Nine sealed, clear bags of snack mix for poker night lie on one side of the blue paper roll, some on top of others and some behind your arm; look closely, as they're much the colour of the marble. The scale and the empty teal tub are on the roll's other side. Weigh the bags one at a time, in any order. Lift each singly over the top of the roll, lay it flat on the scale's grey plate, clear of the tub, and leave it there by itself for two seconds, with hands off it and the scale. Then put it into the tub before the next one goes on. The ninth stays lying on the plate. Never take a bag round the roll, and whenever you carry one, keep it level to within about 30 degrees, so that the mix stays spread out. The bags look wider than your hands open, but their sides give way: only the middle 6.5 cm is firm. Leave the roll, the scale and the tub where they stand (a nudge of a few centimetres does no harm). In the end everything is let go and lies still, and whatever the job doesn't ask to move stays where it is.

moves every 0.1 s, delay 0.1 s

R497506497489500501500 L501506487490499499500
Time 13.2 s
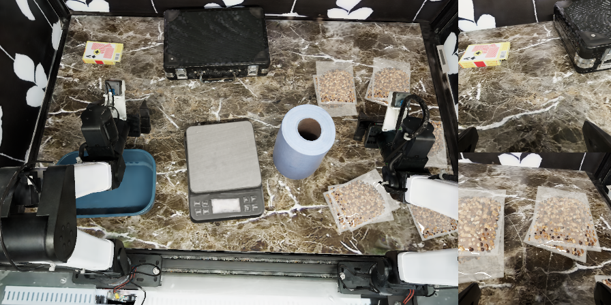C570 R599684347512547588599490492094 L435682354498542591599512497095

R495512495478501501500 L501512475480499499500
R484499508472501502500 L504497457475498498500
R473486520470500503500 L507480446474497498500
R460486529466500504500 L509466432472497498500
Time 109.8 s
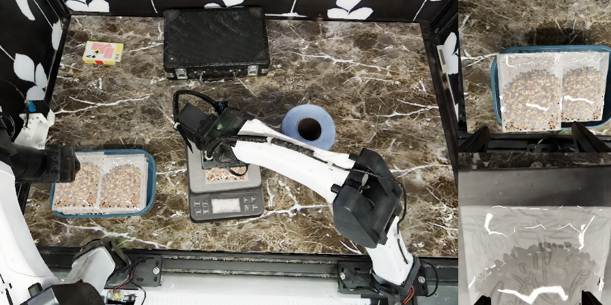C570 R499686317501597523600497509059 L415655300499597525600500503075

R496500504 L502494501
R497500503 L501494502
R498499502 L501494502
L501495502
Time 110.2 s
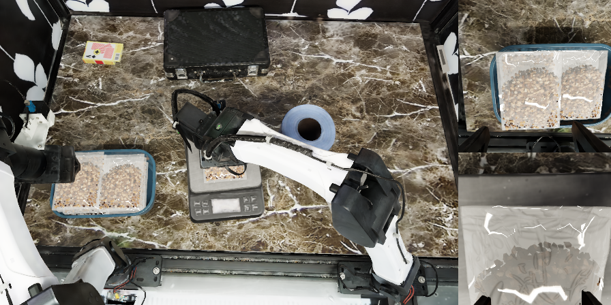C570 R498687318499597524599498510059 L415655300500597525600500503075

L502498501
hold
hold
hold
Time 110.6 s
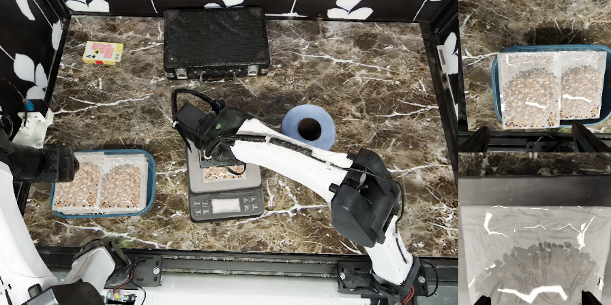C570 R498687318499597524599498510059 L415654300500597525600500503075

hold
hold
hold
hold
R501501500500501500536
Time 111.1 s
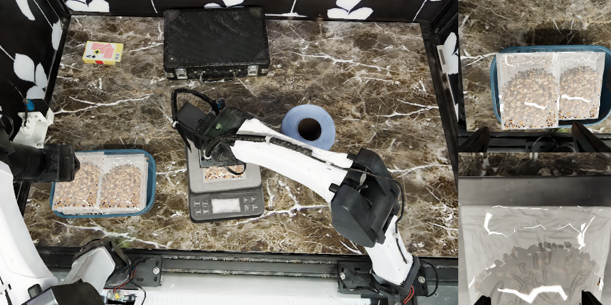C570 R498686318499597524599498510059 L415654300500597525600499503075

R501501500500501500536
R506494496499501498523
R512486493498500496500
R514464491497500496500
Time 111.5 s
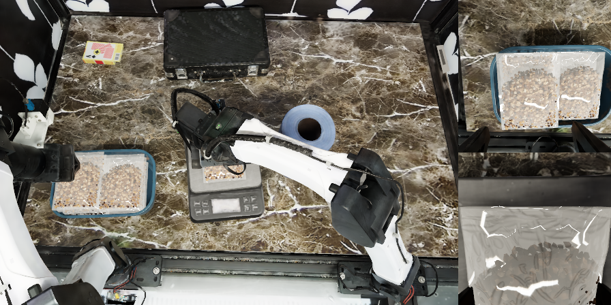C570 R498686318499597524599498510093 L415654300500597525600499503075

R517444489497500496500
R513422490498494499500 L503501502500500501520
R512411489499488501500 L508502504500499503520
R516413489501481504500 L526505510501498504511
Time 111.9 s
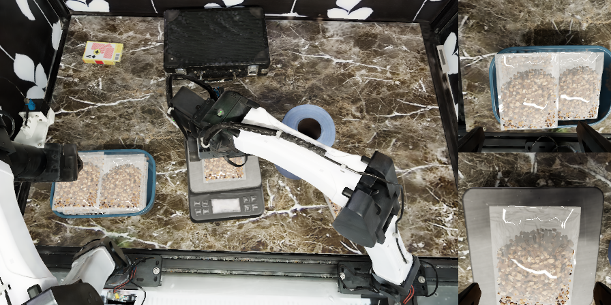C570 R497670319498597524599499512093 L416654301500597525600499502089

R521421488502476506500 L540508514502496506500
R546444481501472503500 L558513518503493505500
R562456477501468503500 L566515521504489503500
R579473468499465501500 L571516523504486501500
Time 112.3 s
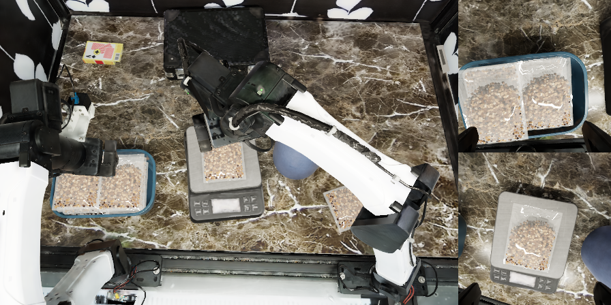C570 R505647317488596526594503533093 L435656305501597526600501493094

R580481465499462502500 L572517524504483499500
R578494464498459501500 L572520525503482499500
R575503464498456501500 L573518525504482499500
R571514469500455501500 L573513527505484499500
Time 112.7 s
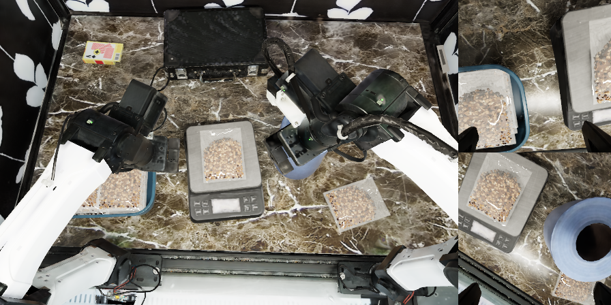C570 R535641307482596520580503560093 L463663308501597522600500494094

R568521472502454502500 L573510528506485499500
R561538477504453501500 L562508525505487499500
R553550483506452502500 L552508521504488500500
R545564485506452501500 L533505516504490501500
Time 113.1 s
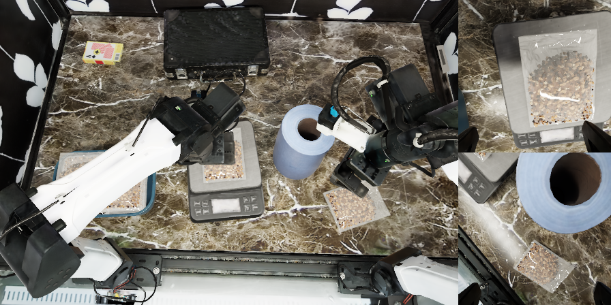C570 R562650300479597512556502583093 L489668313501598522600499501094

R540569488506453501500 L522504512503492502500
R531562486505455502500 L510502509503493502500
R526553486504457503500 L504502507503495503500
R516537488504461504500 L498502506503496503500
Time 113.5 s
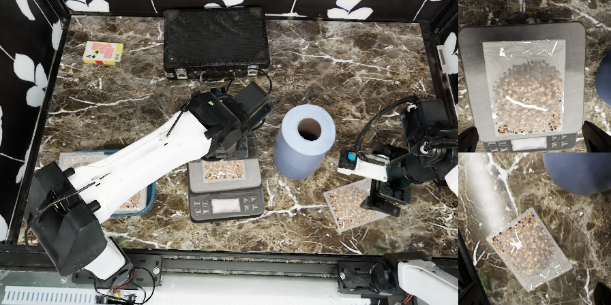C570 R579672295479598503522502597093 L499669316501597523600497507094

R509528488501465505500 L495501505502497504500
R501518489500473505500 L495501505502498504500
R498512488499481505500 L494501505502499504500
R495508488498489505500 L494502504502499504500
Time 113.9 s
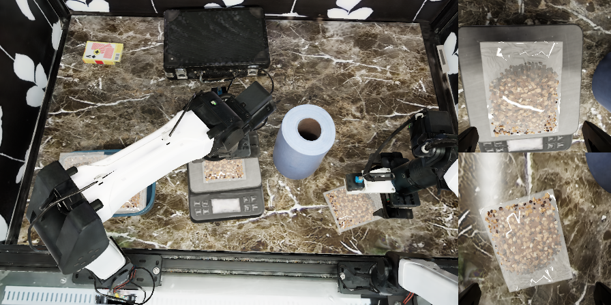C570 R584680293479598498492500600093 L499669316501597523600496509094

R494505488497494505500 L494502503502499504500
R493505488497497505500 L495502502501499503500
R493504488497498505500 L496502501
R493504488496499505500 L498501500
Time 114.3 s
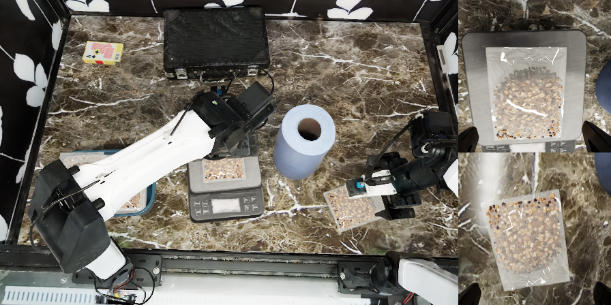C570 R585680293479598498485499599093 L498669317499597525599499510094

R493503489496500505500
R494502490497500504500
R495501492497500503500
R497500494
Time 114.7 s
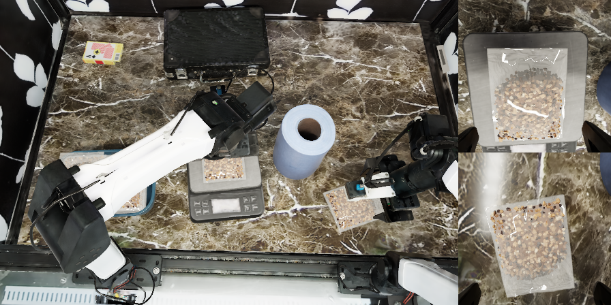C570 R583681292476597496485500599093 L498669317498597525599499510094

R499499496
R500499497
hold
hold
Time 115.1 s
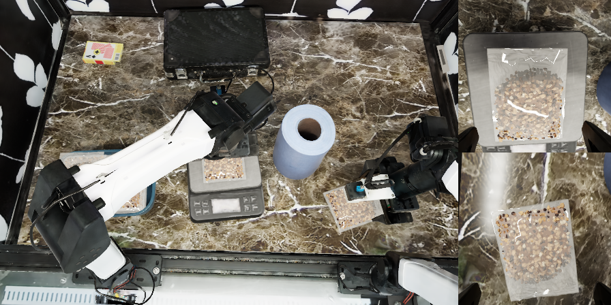C570 R583681290474596494485502599093 L498669317498597525599499510094

hold
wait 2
R503510510505497497500 L504508505502500498500
R505520520509494494500 L509515511504500495500
R505535521510490492500 L507531510504500496500
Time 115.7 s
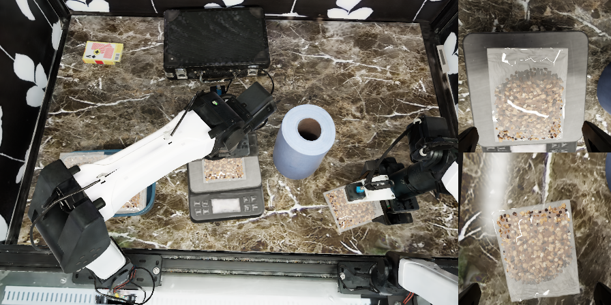C570 R583682290474597495484501599093 L498670317498597526599499510094

R504545520509487490500 L506541509503501497500
R502542511505487492500 L502538506501501499500
R502533507503489493500 L500530504500500499500
R502520506502493496500 L500516504501501499500
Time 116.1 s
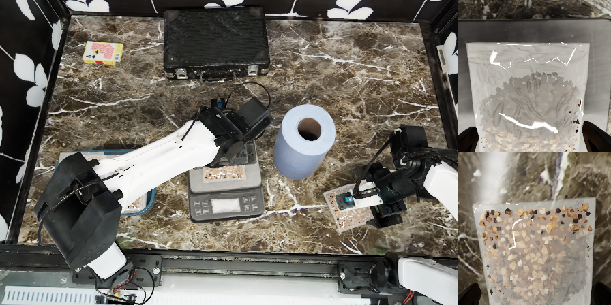C570 R583695290480598493474501596093 L498682317497597525599500510094

R501513502501495497500 L499510501500501499500
R501508502501497498500 L500505502
R501505503501498498500 L499503502
R501504504501498498500 L500502502
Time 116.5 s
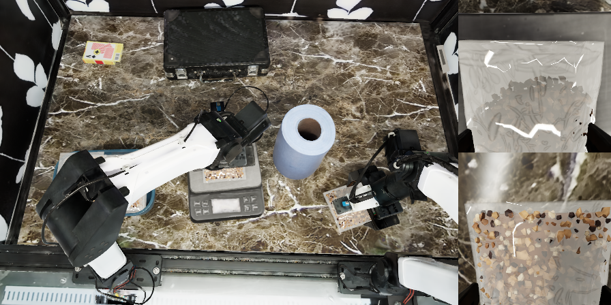C570 R583698290481598493470502595093 L497685317497597524599500511094

R501503504501498498500 L500502501
R501503504501498498500 L500502501
R501503504501498498500 L500502501
R501503503
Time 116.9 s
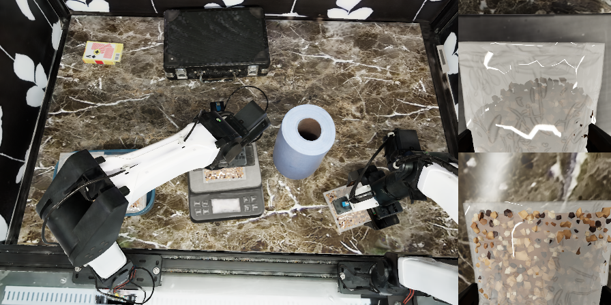C570 R583699290482598493469501595093 L497686317497597525599500511094

R501502503
R501501502
hold
hold
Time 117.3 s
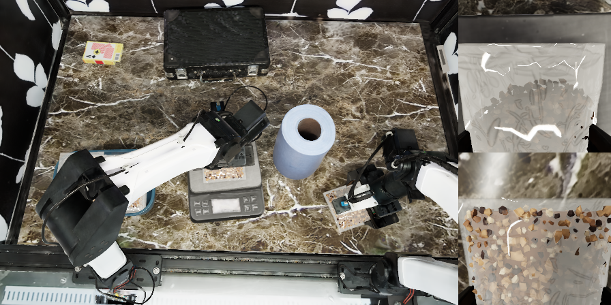C570 R583699291483598493468501595093 L497686317498597524600500510094

hold
hold
R500500500500500500460 L500500500501500501460
R500499500500500500460 L500500500501500500460
R500500500500500500471 L500500500500500500471
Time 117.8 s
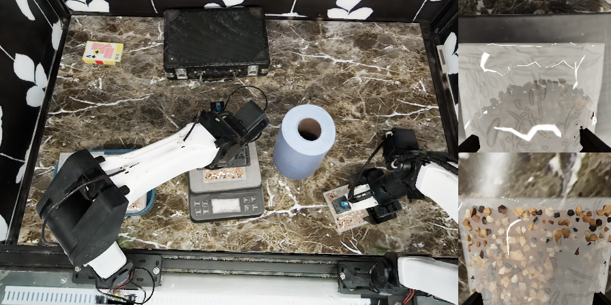C570 R583699291483598493468501595067 L497686317498597524600499510068

R500500500500500500486 L500500500500500501486
R500499500500500500487 L500500500500500501487
R500500500500500500487 L500500500500500501487
R500500500500500500487 L500500500500500501487
R499491491497500500490 L495492495498500503490
R499483482494500501490 L490484491496500505490
R499461481497500501490 L483469489496500504490
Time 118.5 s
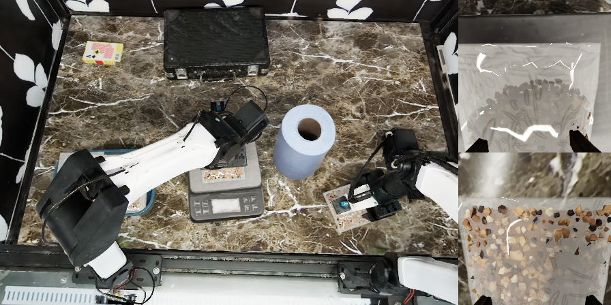C570 R583699290483598492468502595059 L497686317497597524600500509059

R498441484501501502490 L479454489497501502490
R498423490505506503490 L463445486500502498490
R497415488505511505490 L447438484502502495490
R497413486503517506490 L432449478503503494490
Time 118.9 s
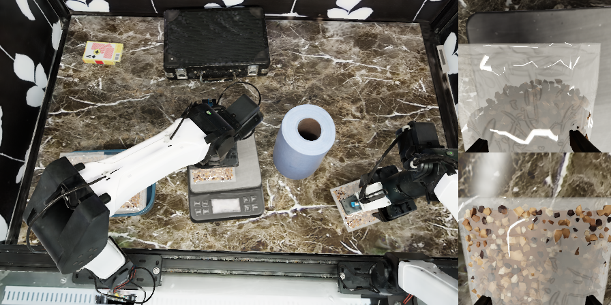C570 R583681290483599501468494595059 L489676314495598521600503509059

R497414485502521507490 L424467472501505496490
R496419495503525507490 L423487469499508497490
R494424505505528508490 L426496471500509496490
R482444521504531509490 L432502478503510497490
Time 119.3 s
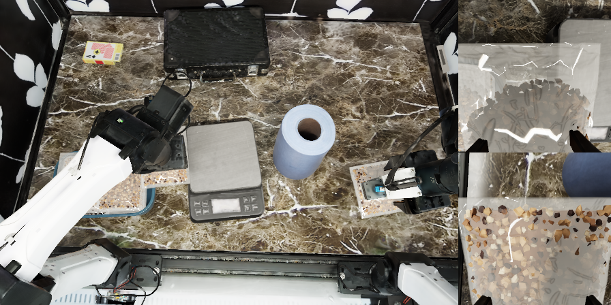C570 R583652292482597515485482597059 L463666308498597523599499512059

R470461534501533511490 L437504484506512498490
R452483544496535511490 L456515492506513500490
R444492554495540511490 L472523500507513501490
R439499556493544508490 L491524504506513501490
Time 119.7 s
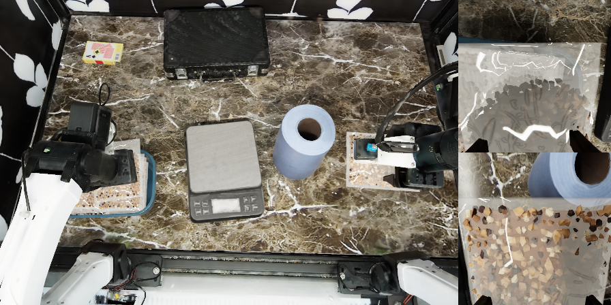C570 R572641301480596518509484598059 L440671301498597523599499513059

R438498555493546505490 L499519506506510500490
R432496550494547504490 L502508507506506499490
R426496545496547503490 L502503506505504499490
R421498528499547505490 L502499506505502498490
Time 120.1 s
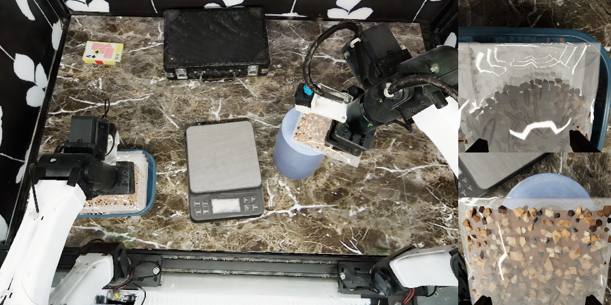C570 R550644317485598513542495590059 L438680300498598521600501504059

R419499515502546508490 L502498505505501498490
R421500501502545509490 L502498505505501498517
R420499498502545509490 L502498505504501499517
R419504505503544513490 L502485505504501499512
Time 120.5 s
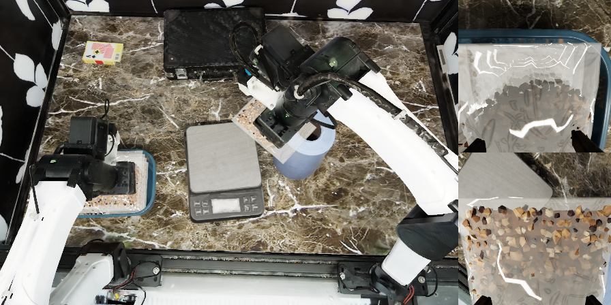C570 R521646319487598516571498571059 L438680300499598521600500503069

R420510510504542516490 L502472505504501498500
R441532513503540515490 L502446505504501498500
R456548517503538514490 L502425504504500499500
R479562514501534509490 L502432500
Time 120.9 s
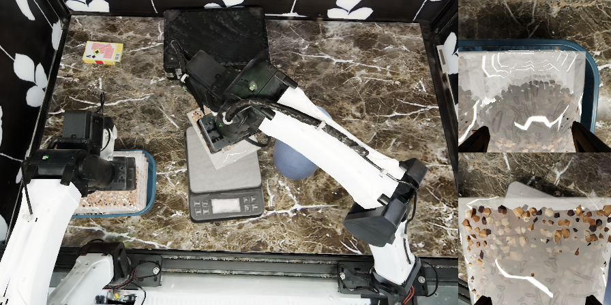C570 R499655317487597520590503544059 L438671302499597525600500503075

R489564513500531506490 L503451492
R493552511501524503490 L503478486494500498500
R494543509500518501490 L503488487494500498500
R494533509501512499490 L503492492497500498500
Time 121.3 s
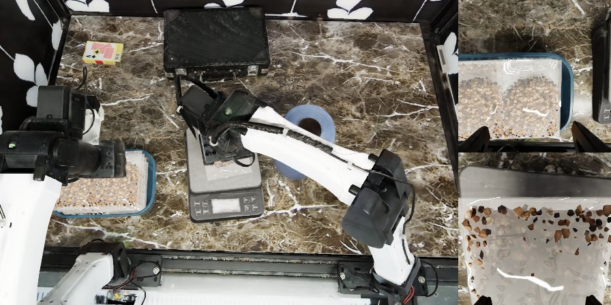C570 R499677316495599516598502519059 L438656303499596527600500503075

R497528506500508497490 L503493496
R497517507501505498490 L503493499
R497510507502504500490 L503493500
R495502508503503501490 L503493501
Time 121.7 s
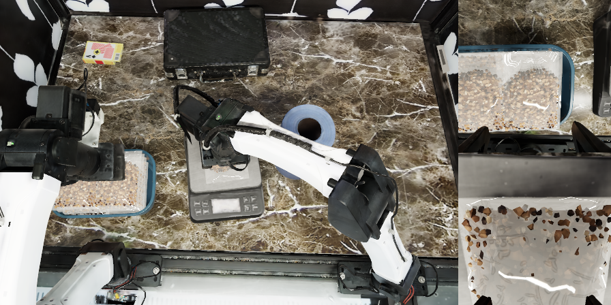C570 R499686316500599513599498513059 L438656301499597523600500503075

R495502508503503502490 L503493501
R495502508503503501490 L503494501
R496502508503503501490 L502496501
R496502508503503501490 L501498500
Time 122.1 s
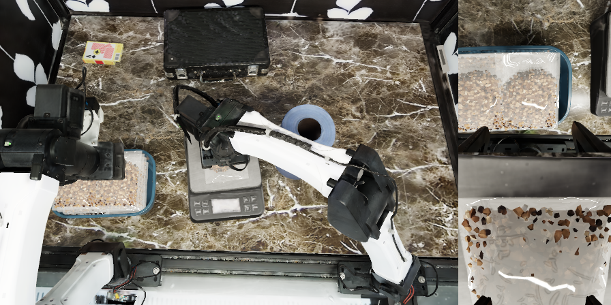C570 R499686316500599513599498513059 L438654301500597524600499503075

R496502508503503501490
R496502507503502501490
R497501506
R499501503
